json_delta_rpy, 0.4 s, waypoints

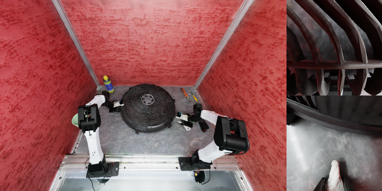R 289 -315 17, 16 36 -92, 91 -41 0, 21. L 448 254 17, 6 -50 -86, -99 -14 1, 27. Camera -25 52 797, 63 -4 -77, -6 -100 1

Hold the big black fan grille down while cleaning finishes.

{"right": {"position": {"x": 0.3, "y": -0.1, "z": 0.0}, "rotation": {"roll": 0.0, "pitch": -0.1, "yaw": 0.0}, "grip": 0.62}, "left": {"position": {"x": -1.2, "y": 0.1, "z": 2.0}, "rotation": {"roll": 0.2, "pitch": 0.5, "yaw": 0.6}, "grip": 0.56}}
